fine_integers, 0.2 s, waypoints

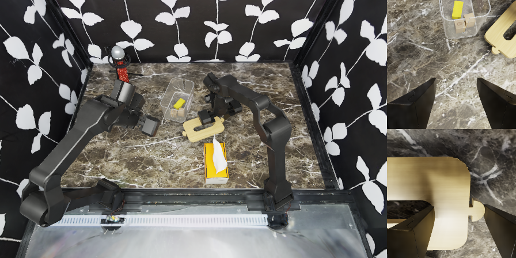R 347 -113 42, 0 0 -100, 38 -93 0, 49. L 253 185 200, 45 -21 -87, -43 -90 0, 45. Camera -152 -13 859, 49 1 -87, 0 -100 -1
34673,-11333,4170,-30829,-6003,67,4854,25254,18506,19969,28621,-6453,7551,4468

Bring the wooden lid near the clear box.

33759,-8547,3588,-30287,-8339,37,419,25256,18505,19974,28628,-6453,7533,4455
